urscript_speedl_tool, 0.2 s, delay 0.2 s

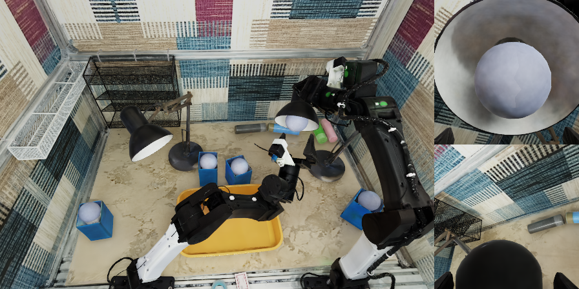R 269 472 614, -40 45 80, 80 60 6, 79. L 246 564 512, 27 -47 84, 73 -47 -50, 86. Camera 886, 0 76 65, 100 0 0

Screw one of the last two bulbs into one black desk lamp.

speedl(in_tool([0.017, -0.006, -0.115, -0.02, 0.01, -0.04]), a=5) # right
rq_move(34) # right
speedl(in_tool([-0.050, -0.056, -0.001, 0.10, -0.61, 0.27]), a=5) # left
rq_move(18) # left
